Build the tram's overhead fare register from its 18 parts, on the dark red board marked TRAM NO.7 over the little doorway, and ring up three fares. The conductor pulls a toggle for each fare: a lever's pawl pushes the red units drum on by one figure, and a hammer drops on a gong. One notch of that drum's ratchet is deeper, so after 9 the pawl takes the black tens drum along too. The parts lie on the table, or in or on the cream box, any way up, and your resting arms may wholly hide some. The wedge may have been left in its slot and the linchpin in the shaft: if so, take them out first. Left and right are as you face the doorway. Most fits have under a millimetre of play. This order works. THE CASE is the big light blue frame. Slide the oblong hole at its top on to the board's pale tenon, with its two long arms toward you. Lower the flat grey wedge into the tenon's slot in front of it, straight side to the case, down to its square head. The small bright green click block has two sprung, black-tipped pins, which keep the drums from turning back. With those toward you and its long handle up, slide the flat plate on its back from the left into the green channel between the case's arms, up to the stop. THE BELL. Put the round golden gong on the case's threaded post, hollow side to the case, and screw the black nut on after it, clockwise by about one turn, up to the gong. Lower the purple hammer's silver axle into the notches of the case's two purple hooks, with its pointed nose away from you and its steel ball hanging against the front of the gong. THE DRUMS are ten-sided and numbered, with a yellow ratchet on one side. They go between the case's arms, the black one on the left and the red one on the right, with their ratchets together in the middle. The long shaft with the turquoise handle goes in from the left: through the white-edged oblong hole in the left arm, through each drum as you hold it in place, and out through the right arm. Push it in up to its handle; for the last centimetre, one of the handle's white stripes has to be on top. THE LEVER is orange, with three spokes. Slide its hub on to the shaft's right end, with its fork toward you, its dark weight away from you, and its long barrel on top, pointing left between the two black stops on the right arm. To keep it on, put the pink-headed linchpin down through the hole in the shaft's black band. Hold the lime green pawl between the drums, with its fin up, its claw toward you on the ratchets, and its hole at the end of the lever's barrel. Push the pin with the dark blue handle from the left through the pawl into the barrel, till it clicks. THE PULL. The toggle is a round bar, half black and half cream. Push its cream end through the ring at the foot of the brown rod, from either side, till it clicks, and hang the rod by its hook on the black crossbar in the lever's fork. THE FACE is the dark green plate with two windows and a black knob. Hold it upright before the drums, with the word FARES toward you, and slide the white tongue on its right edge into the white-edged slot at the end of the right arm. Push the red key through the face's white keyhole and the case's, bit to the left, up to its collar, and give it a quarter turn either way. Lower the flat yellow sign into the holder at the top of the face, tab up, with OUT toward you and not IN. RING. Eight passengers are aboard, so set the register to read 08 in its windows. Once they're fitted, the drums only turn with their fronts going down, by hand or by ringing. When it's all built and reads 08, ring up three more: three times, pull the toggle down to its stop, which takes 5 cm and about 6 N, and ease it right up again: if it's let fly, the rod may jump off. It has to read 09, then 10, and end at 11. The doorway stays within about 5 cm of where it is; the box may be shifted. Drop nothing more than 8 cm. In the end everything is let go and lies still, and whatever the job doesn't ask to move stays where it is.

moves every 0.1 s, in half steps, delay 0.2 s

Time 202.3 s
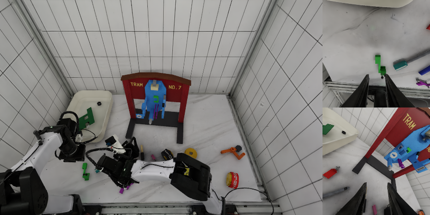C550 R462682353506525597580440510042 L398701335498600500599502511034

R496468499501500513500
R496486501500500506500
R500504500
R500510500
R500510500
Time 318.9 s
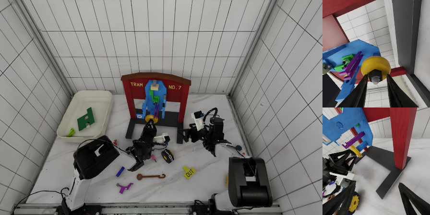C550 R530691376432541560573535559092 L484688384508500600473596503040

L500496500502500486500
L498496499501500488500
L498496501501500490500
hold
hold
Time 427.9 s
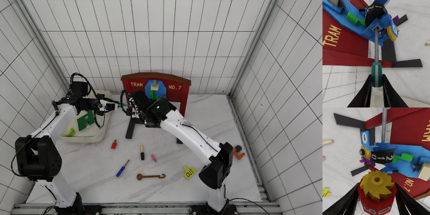C550 R493654373507573568508431572069 L443664394575550543494570429021

R500504516
R501506519
R503508519
R501510519
R501510519
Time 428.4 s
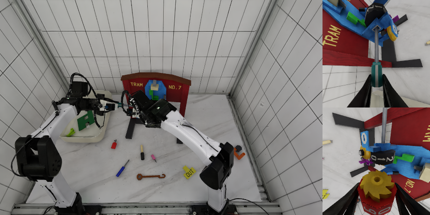C550 R493655375506572569508431572069 L443664394575550543494570429021

R498510520
R498512520
R498512516
R497512512
R495510509
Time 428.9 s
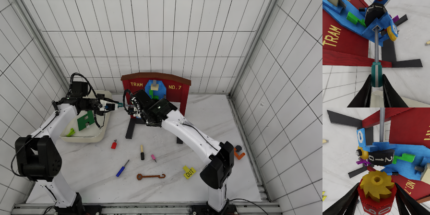C550 R494656377507571570508430571069 L443664394575550543494570429021

R495508509
R495508509
R495508509
R496508507
R495508505
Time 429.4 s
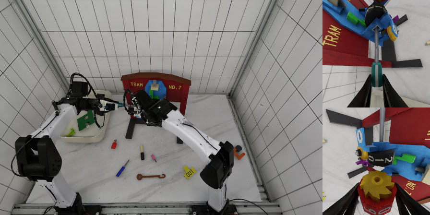C550 R494656377506571570508430571069 L443664394575550543494570429021

R493508502
R495508503
R497508503
R498508501
R498506501
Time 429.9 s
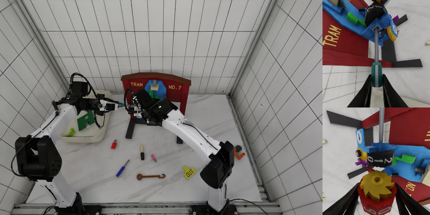C550 R494656378505571570508430571069 L443664394575550543494570429021

R498504501
hold
hold
R500496500
R500494500
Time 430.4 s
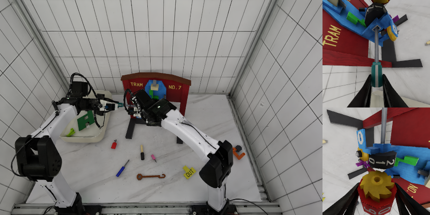C550 R494657378506572569507431572069 L443664394575550543494570429021

R500494500
R500496500
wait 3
R501502502
R503504505
R504506509
R503508511
R503510513
R500512515
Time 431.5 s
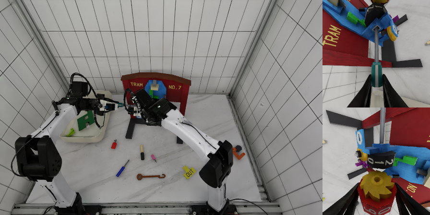C550 R494657378506572570507430571070 L443664394575550543494570429021

R500514515
R500516515
R500516515
R500518515
R501520513
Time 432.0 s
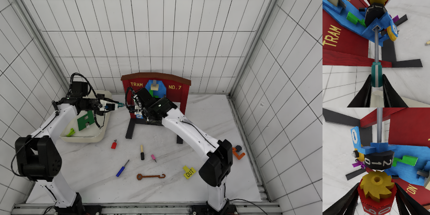C550 R495657381506571570508430571070 L443664394575550543494570429021

R501522513
R501522513
R501524513
R499524510
R498522506
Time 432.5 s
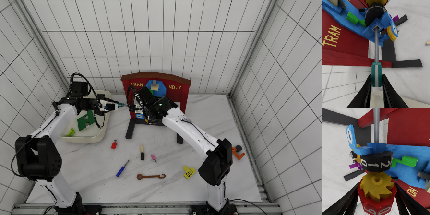C550 R495658383506571570508429570070 L443664394575550543494570429021

R499518502
R499518502
R500518500
R500514500
R499508502
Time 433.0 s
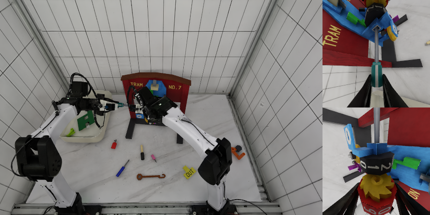C550 R495659384505571570508430570070 L443664394575550543494570429021

hold
hold
hold
hold
hold
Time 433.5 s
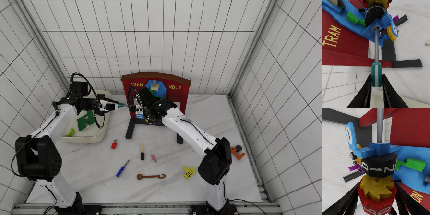C550 R495661384505572570507430571070 L443664394575550543494570429021

hold
R502502501
R501504502
R503504503
R501504504
R501502504
R500504506
R500506508
R501508511
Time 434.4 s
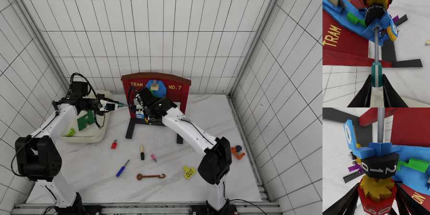C550 R495662385506572569507430571070 L443664394575550543494570429021

R501506513
R501506513
R501506513
R499506512
R499506512
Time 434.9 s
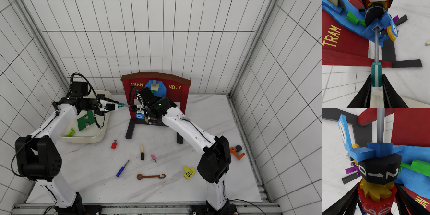C550 R496663387506572569507431572070 L443664394575550543494570429021

R499508512
R501506513
R500502508
R499500504
hold
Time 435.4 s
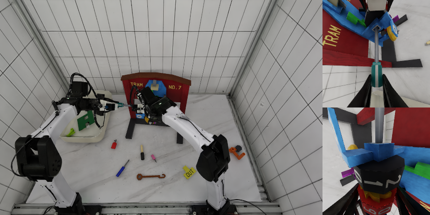C550 R496665389506572569507431572070 L443664394575550543494570429021

hold
R501500504 L502500501
R501500504 L504498499501502498490
R501500504 L507498498
L507498496501504498490
L511498497
L518498497
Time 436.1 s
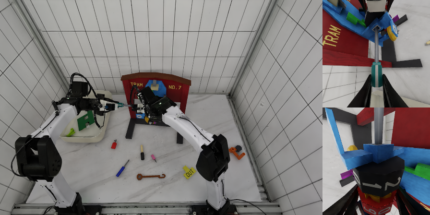C550 R495665390505572569507431572070 L443664394575550543494570429021

L522498496
L524498496
L526498497499502498490
L526498497
L526500495
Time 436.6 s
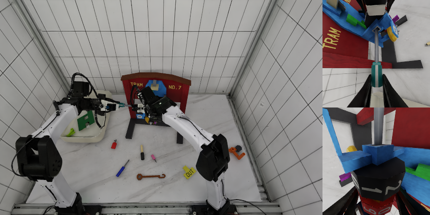C550 R496665390505572569507431572070 L444664394575550543493571430021

L528498495
L524498494
L522498494
L516500496
L511500499498500499490
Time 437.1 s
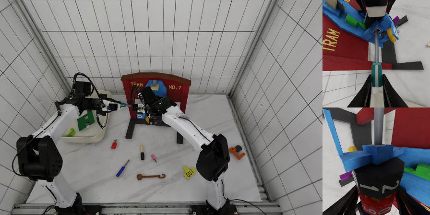C550 R496665390506572569507431572070 L446664394575550543494570429021

L513500499
L513500499
L513500499
L513500499
L513500499
L513500499
L511500499
L508500500
L506500502
L496500501
L491500502
L491500502
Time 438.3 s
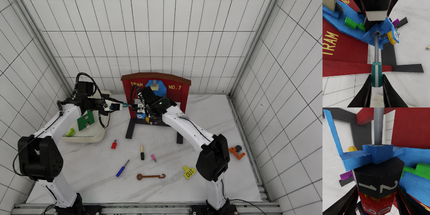C550 R496665390506572569507431572070 L448664394575550542494570428021

L491500502
L494500500
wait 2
L509498496501502498490
L521498493501504496490
L532496490501504496490
L536496489501506496490
L536496489499506496490
L537496487499504496490
L537496487
L535496487
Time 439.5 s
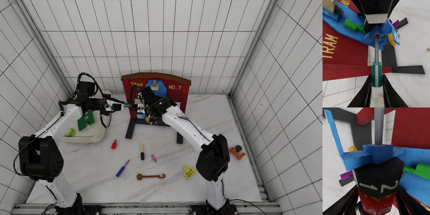C550 R496665390506572569507431572070 L450664394575550542493570429021

L530496488
L526494489
L519496491501502498490
L514498496500500500490
L509498498502498501490
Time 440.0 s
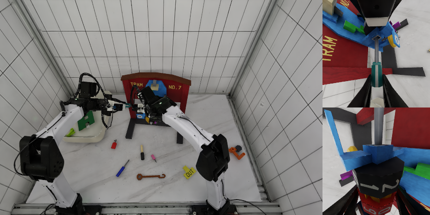C550 R496665390506572569507431572070 L452664393576550542494570429021

L507498498
L507498498
L507498498
L507498498
L507498498
L506498500
L506498500
hold
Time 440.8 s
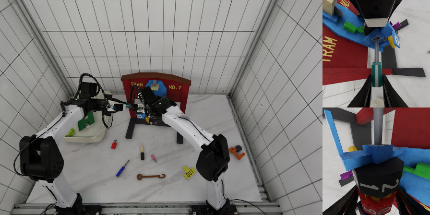C550 R496665390506572569507431572070 L452665393576550542494570429021

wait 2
L496498501
L496498501
L496498501
L496498501
L496498501
L496500501
L496498501
R500500500500500500517 L496500501
R500500500500500500517 L496500499
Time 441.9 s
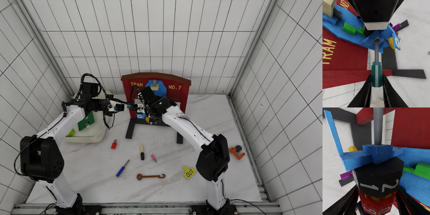C550 R496665390506572569507430572070 L454665393576550542494570429021

R500500500500502500516
R506508493495502496500
R509510490493500494500
R509510490493500494500
R507510490493500494500
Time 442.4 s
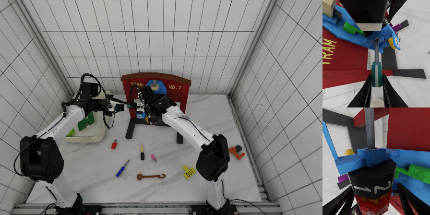C550 R495664391504570571509429570085 L454664393576550543494570429021

R507508491495500495500
R506508493495500495500
R503508497
R502506499
hold
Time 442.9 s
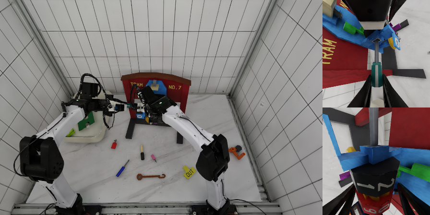C550 R496664390505572570508430571085 L453664393576550543494570429021

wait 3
R497488489
R494478478
R494468469
R493460465
R496456462
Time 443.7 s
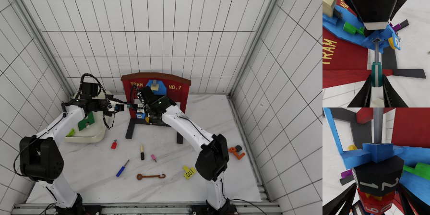C550 R496664389507572569507431572085 L453664393576550543494570429021

R501454459
R504446457503500505500
R504438455
R497424449506500510500
R490410445506500514500
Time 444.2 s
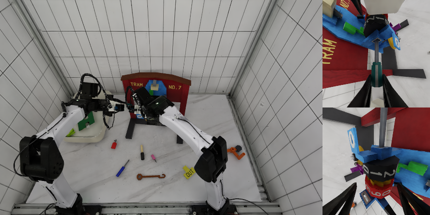C550 R494661384507573568505432573085 L453664393576550543494570429021

R477414433507500519500
R471422425506498522500
R473436424504500522500
R473430410505498528500
R473414395504498537500
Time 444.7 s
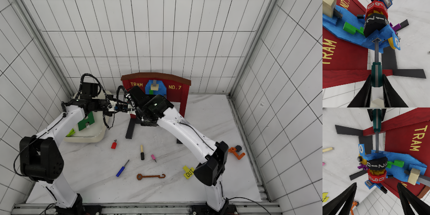C550 R487649374500572570509430571085 L453664393576550543494570429021

R494402380504498538500
R516394374503498540500
R556416402500502529500
R584440430500504516500
R597470450496504505500
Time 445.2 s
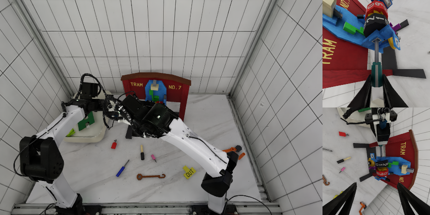C550 R481638356486570570516431571085 L453664393576550543494570429021

R569492469
R568508486496502491500
R574518496496500486500
R591526500497500481500
R572512495498498485500
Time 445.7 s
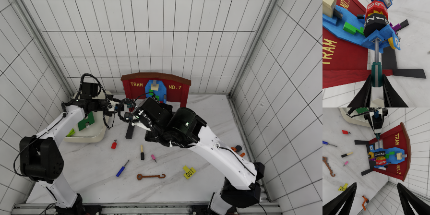C550 R495630347484569571521432570085 L453664393576550543494570429021

R568512496498494485500
R565522504497494481500
R580540510495496474500
R557528505497494482500
R550526506497492482500
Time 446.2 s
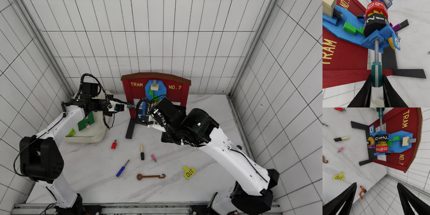C550 R511636349496572569514432572085 L453664393576550543494570429021

R551530510497492482500
R565544514494494478500
R547532509496492484500
R543532508494490484500
R545536510494490484500
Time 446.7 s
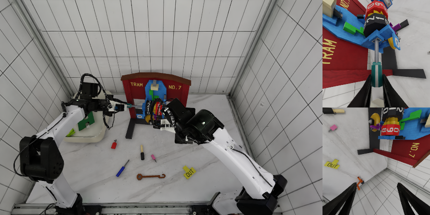C550 R523643351508575566505434575085 L453664393576550543494570429021

R558550514491492481500
R542538507492492485500
R537536508491490487500
R539540509491490487500
R556558509486492482500
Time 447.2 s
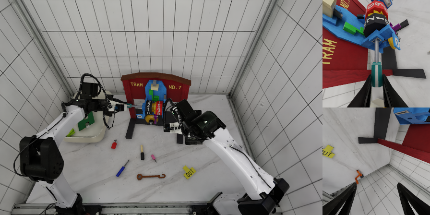C550 R535653354520578560495440580085 L453664393576550543494570429021

R540542505489492487500
R538542504489490489500
R540544507489490489500
R554562507483492485500
R537546502487490488500
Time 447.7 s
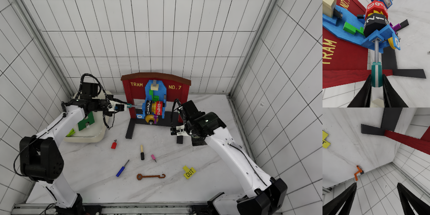C550 R544662357528580553489448584085 L453664393576550543494570429021

R535546501486490490500
R537554502484488491500
R551570502478492488500
R537556500482490491500
R533556501481488493500
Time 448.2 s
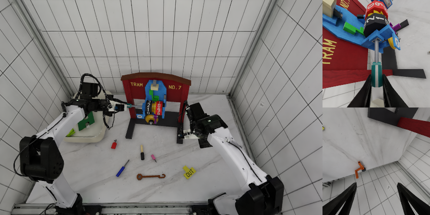C550 R555672358536582545485457589085 L453664393576550543494570429021

R536562498479488494500
R549576495475490493500
R535562495479490494500
R531562492480490497500
R534564491480488497500
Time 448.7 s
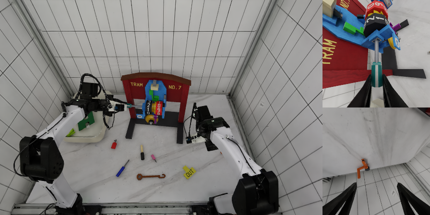C550 R565684358542584535482470594086 L453664393576550543494570429021

R546576486476490497500
R533564486478490498500
R524554488482490499500
R520548489483490501500
R523550484483492501500
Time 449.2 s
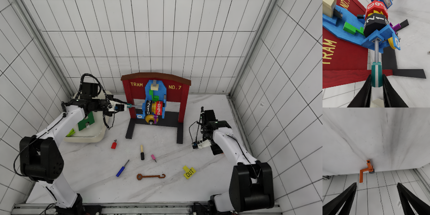C550 R573694357544586525480482596086 L453664393576550543494570429021

R519548483483492501500
R511538482485490502500
R506532485487492503500
R507530483489492503500
R505532481488494505500
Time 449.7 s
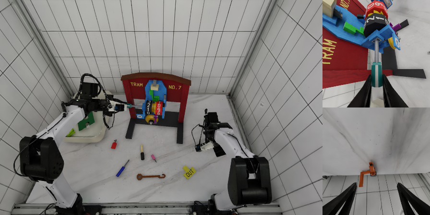C550 R578701356545587520478489597086 L453664393576550543494570429021

R506532479486494504500
R505530481486494504500
R505530481487494503500
R502526480489494503500
R499520481491494504500
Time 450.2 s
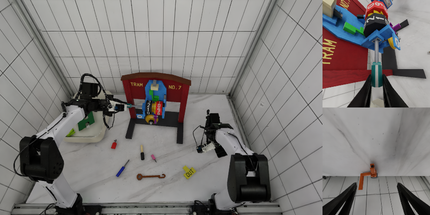C550 R580704356545587518478492597086 L453664393576550543494570429021

R497516482493494504500
R497516482493496504500
R495516482493496504500
R495514480493496504500
R496512484493496504500
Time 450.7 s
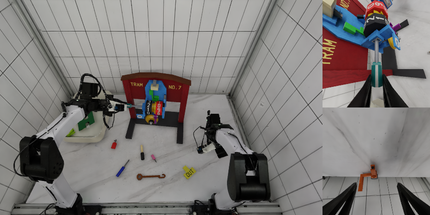C550 R580705356545587518477492597086 L453664393576550543494570429021

R498504491
R499500496
R499498496
R499498496
R501498496
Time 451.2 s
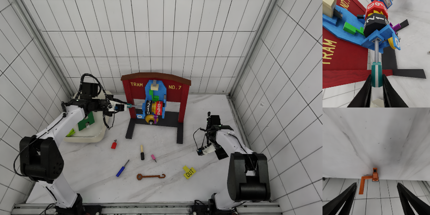C550 R580707354543589516475495597086 L453664393576550543494570429021

R501498496
hold
hold
hold
hold
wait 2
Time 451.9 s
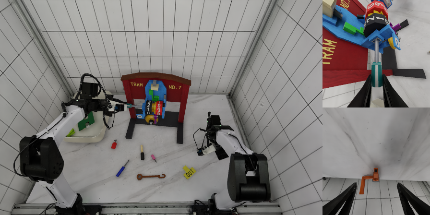C550 R580707354543589516475495597086 L453664393576550543494570429021

hold
L509498498
L516496494500504500490
L522494489501504498490
L528492487501506498490
L528492489
L526492489
L526494489
L528494489
